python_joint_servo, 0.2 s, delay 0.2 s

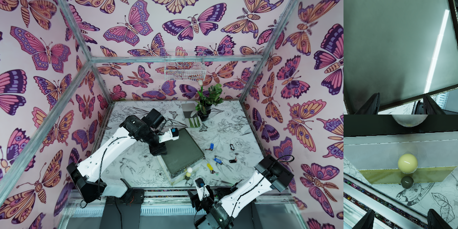R joints 122 82 40 -53 57 99, 15 -66 100, 72 41 -56, 46 -89 -5, 66. L joints -42 77 86 -81 17 30, 163 87 257, 1 -43 -90, -97 -23 10, 49. Camera -153 47 902, 64 0 -77, -1 -100 -1
right.servo_j([2.137, 1.438, 0.701, -0.924, 0.994, 1.728])
right.gripper.move(0.066)
left.servo_j([-0.740, 1.343, 1.506, -1.420, 0.305, 0.531])
left.gripper.move(0.049)

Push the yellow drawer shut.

right.servo_j([2.147, 1.439, 0.693, -0.970, 0.949, 1.729])
right.gripper.move(0.068)
left.servo_j([-0.734, 1.301, 1.561, -1.336, 0.326, 0.539])
left.gripper.move(0.050)
